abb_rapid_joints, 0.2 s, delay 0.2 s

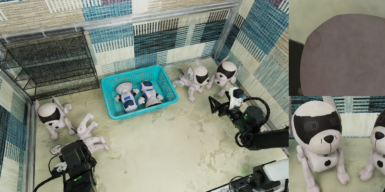R joints -2 84 13 67 -5 3, 373 -308 136, 100 4 -9, 3 -100 -6, 92. L joints 8 73 31 0 2 -97, 344 349 82, 73 8 -68, 65 22 73, 73. Camera 35 182 823, 54 -19 -82, -32 -95 1
T_ROB_R: MoveAbsJ [-2.4,84.5,13.3,67.2,-5.1,2.8], vmax, fine, tool0;
T_ROB_R: g_MoveTo 92.2;
T_ROB_L: MoveAbsJ [8.4,73.0,31.5,-0.1,1.8,-97.4], vmax, fine, tool0;
T_ROB_L: g_MoveTo 72.5;

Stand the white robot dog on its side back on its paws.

T_ROB_L: MoveAbsJ [8.4,73.0,31.5,0.2,1.9,-97.3], vmax, fine, tool0;
T_ROB_L: g_MoveTo 32.4;
